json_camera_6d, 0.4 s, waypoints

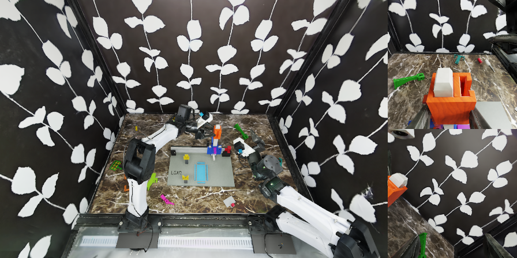R 235 33 724, -19 -82 54, 68 -51 -53, 70. L 100 15 823, 96 21 17, -4 73 -68, 42. Camera 883, 1 -63 -77
{"right": {"position": [0.235, 0.033, 0.724], "rotation": [-0.710, -0.268, -0.652, 0.679, -0.506, -0.531], "gripper": 0.070}, "left": {"position": [0.100, 0.015, 0.823], "rotation": [0.270, -0.650, -0.711, -0.041, 0.730, -0.682], "gripper": 0.042}}

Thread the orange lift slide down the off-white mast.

{"right": {"position": [0.235, 0.033, 0.724], "rotation": [-0.709, -0.268, -0.653, 0.680, -0.505, -0.531], "gripper": 0.069}, "left": {"position": [0.101, 0.049, 0.864], "rotation": [0.272, -0.654, -0.706, -0.042, 0.725, -0.687], "gripper": 0.040}}
